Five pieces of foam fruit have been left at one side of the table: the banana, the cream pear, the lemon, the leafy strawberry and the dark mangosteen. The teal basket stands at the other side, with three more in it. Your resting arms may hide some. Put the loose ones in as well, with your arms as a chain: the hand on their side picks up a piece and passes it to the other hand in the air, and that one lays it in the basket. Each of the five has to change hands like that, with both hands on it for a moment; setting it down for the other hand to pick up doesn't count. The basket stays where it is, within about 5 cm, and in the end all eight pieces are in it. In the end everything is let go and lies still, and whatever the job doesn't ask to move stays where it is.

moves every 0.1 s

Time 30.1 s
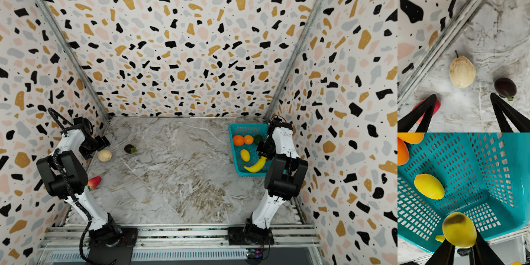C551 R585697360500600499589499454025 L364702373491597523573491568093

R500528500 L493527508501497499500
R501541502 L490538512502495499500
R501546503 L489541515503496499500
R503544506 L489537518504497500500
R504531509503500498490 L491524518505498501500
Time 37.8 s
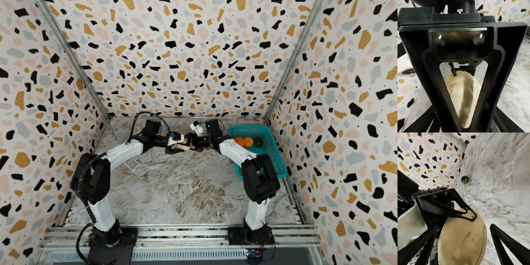C551 R479679371410541511543586528092 L484680371590541515501531405061

R499500505502501500492
R499500505502501500492
R499501504502501500460
R499500503502501500460
R499500501501501500460
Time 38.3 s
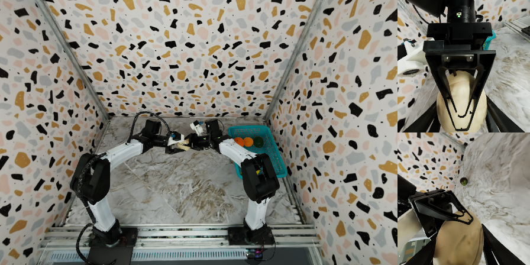C551 R479680373410542513544585529055 L484680372590541515502532405061

R498498500501500501460
R498498500501500501460
R498498500501499501460
R498499500
R498499500
R498499500 L500501500500500500533
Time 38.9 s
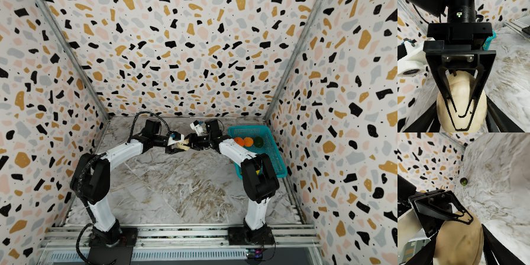C551 R479680373410542514544585529055 L484680372590541516502532405063

R498499499 L499501500500501500533
R505497498 L491497498500501500528
R514499496 L483493497
R531499496497501498490 L464493490497498502500
R544498493497501496490 L445492485495494504500
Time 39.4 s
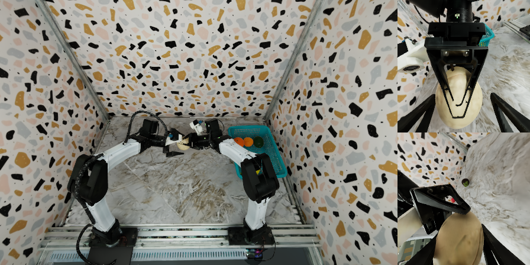C551 R478679373409540513542585531055 L482679371590542515501532405093

R564500494494505492490 L428498477491489508500
R574500493492506488490 L421505471488486511500
R578502490489508485490 L419514467484483514500
R578504490487509482490 L417521466481480517500
R578505489486511479490 L416526466478476520500
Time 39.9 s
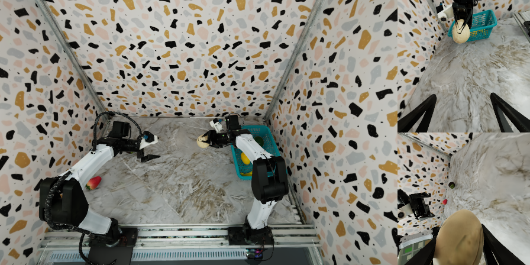C551 R507680378418553522557580518055 L448674362579554531520524405093

R579505488485512476490 L415529464476474521500
R580508487483513474490 L415531462473473522500
R581512486480514473490 L414531460472472523500
R581519485478515473490 L414531459471472523500
R582526484475517473490 L414528458472472523500
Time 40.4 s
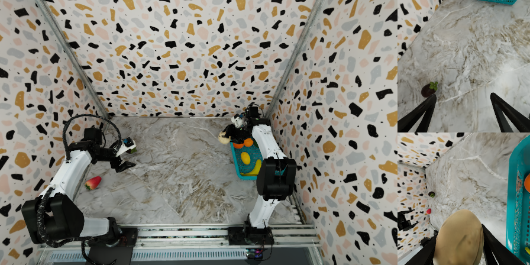C551 R536679383442575531578562496055 L416681351550578537551509414093

R582530482474517473490 L413524459474473523500
R582527482474516473490 L413519460475473523500
R582524482476515475490 L413518460476475522500
R581523481477515476490 L414519460477477520500
R577524479478513479490 L417523461478480518500
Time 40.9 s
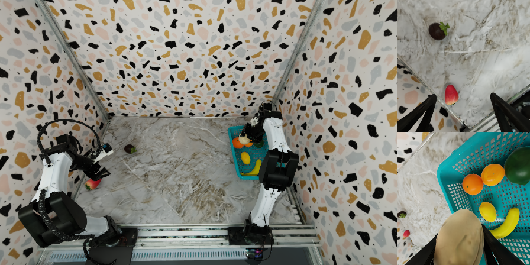C551 R565686387474593526588534467054 L383687339516594529576507436093

R572523479479511482490 L419526463479482515500
R559523479481508486490 L434526469482487512500
R548523478483506489490 L446525476486491510500
R529521476485503493490 L466523486490496507500
R516518477487501496490 L480522492492498505500
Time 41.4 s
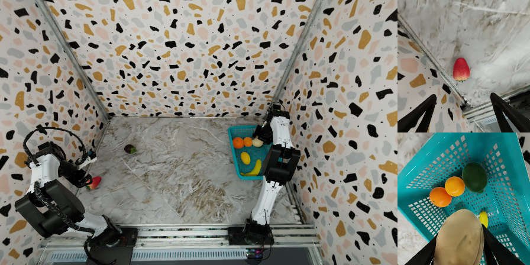C551 R584694389490598519588518455054 L363695332501598518585508448093

R508512478489500498490 L490519493493499502500
R506509479490500499490 L495517491493499500500
R505508479490499500490 L497513490493499499500
R504508478490499500490 L498512490493499499500
R504508478490499500490 L499513489493499498500
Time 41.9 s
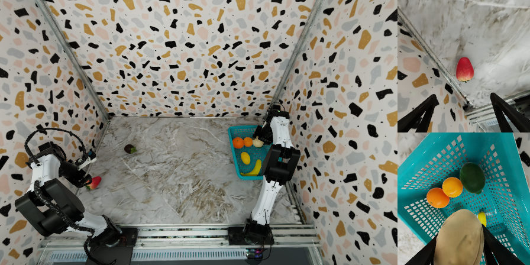C551 R585695388492598518588515455054 L361696333498598518585511448093

R504508479490500500490 L499513489493499498500
R503508479490500501490 L500511490493499498500
R502507481491500501490 L499506492495499499500
R500505485493500501490 L500502494
R499502490496500501490 L501500496
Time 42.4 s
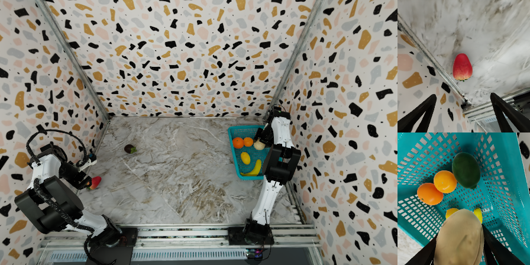C551 R586696385493599511588512454054 L360699330499599512585508448093

R498501495 L502500498
R499500498
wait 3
R500498501
R500498501
R500498501
R500498502
R499498502
R499498502
R499505503 L500504502
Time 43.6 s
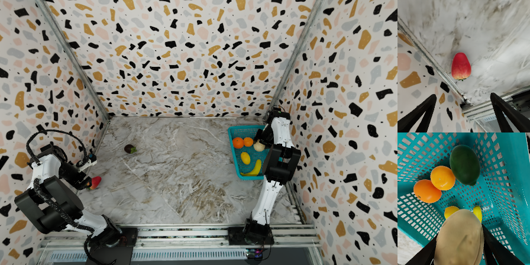C551 R586697383492599508588511454054 L361699330499599511585507448093

R498512504 L499509504
R497529506 L498520508501501500494
R497542510502499500490 L496530512501500500494
R496546513 L495539513501500500493
R496546516503499499490 L495543515
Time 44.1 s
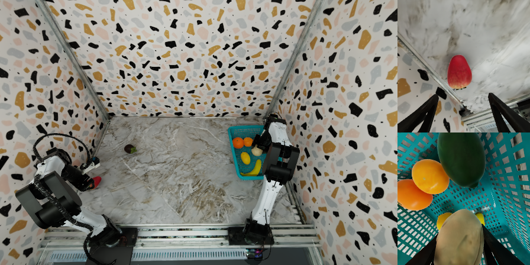C551 R586710382491599507588511454054 L361709330502600509585503448085

R497537515503499499490 L494538515503500502500
R496528513 L494532515504499503500
R496516511 L493520514504499503500
R496509509 L494512511504499503500
R495507506 L495506509503499502500
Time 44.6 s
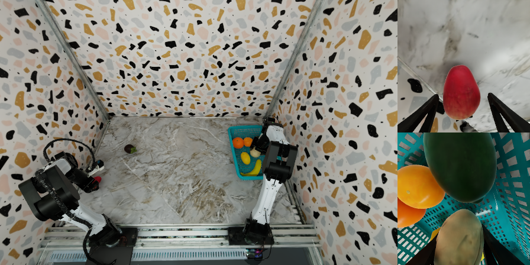C551 R586716385492599510588511454054 L360720333500599510585505447084

R495507504 L497504506
R494508503499500501520 L499503504
R494508502499500501520 L500503503
R495501501499500501518 L500503503501499500491
R497492500 L500503502501499500491
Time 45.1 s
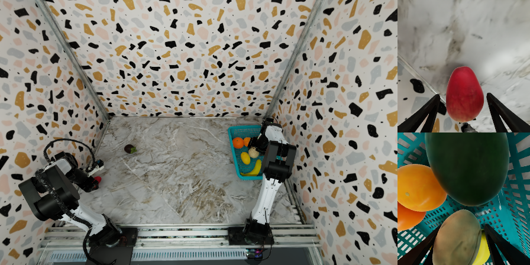C551 R585718386492599509589512455072 L359720334499599511585506448078

R501475498 L501503502501499500460
R503459496 L501502502500500500460
R503440495502500501500 L501501502500500500460
R502428491502499502500 L500501501500500500460
R484427485504496507500 L500490500500500500460
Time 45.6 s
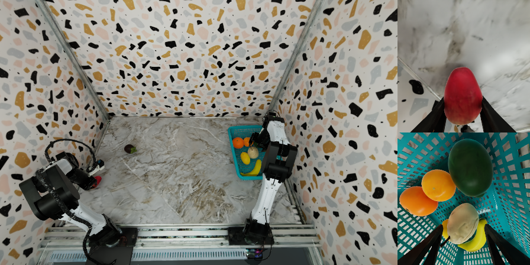C551 R585706387490599509589513456072 L360721334499599511585507448049

R467428482507492511500 L500478499500500500460
R449439478509489515500 L515459503502503498490
R438450480510487518500 L530441508505506496490
R427464482511484521500 L552436517510512493490
R425472485512483523500 L569440520513515489490
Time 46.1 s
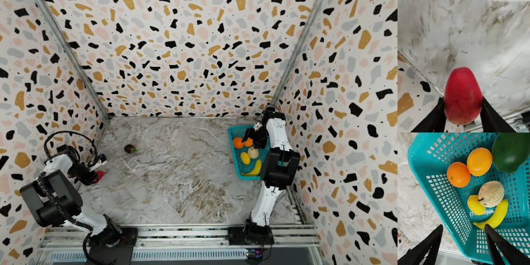C551 R565691380471594514589533468072 L369708338503599515581506441049

R427474489515483524506 L581453520514519484490
R429472494518484525506 L585460521515521481490
R428469496520483526507 L586462523517522479490
R427468497521483527505 L586462525519524478490
R427467497522483527507 L587463526521525476490
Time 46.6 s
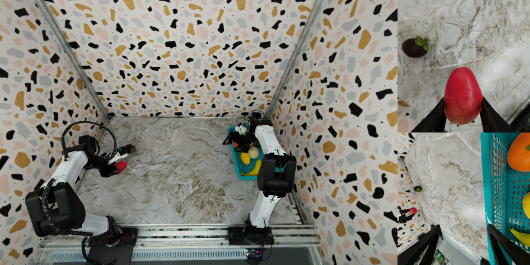C551 R538688374442580516580560490083 L402697346530592525560502420049

R428466497522483528505 L587463528522526475490
R428463497521485527507 L588464531524527475490
R429461498520486527505 L589464531525528474490
R432458497519488525505 L589466532524527474490
R435455497517489523500 L588468533523527474490
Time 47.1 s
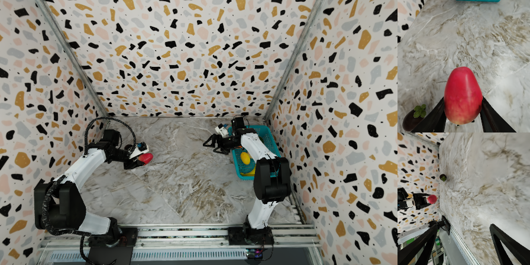C551 R513685371421560513562578512091 L432690354560575527532508406049

R446454498516492520500 L588468534522525475490
R455455500514494517500 L588464535523524475490
R470459500511496513500 L585459537523521477490
R479463501510497510500 L582457537523519478490
R488469501508498508500 L570459532519514482490
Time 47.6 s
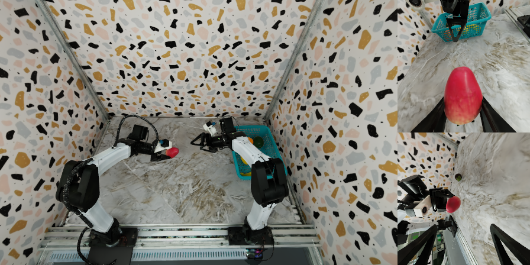C551 R496678370412546511548585523092 L469688365583554515505520402049

R494472500508499506500 L560463527516510485490
R497474500507499505500 L544467521512506488490
R498476499507499505500 L533470517510503491490
R498476498507499505500 L520473513509502493490
R498476498507498505500 L511475511508501494490
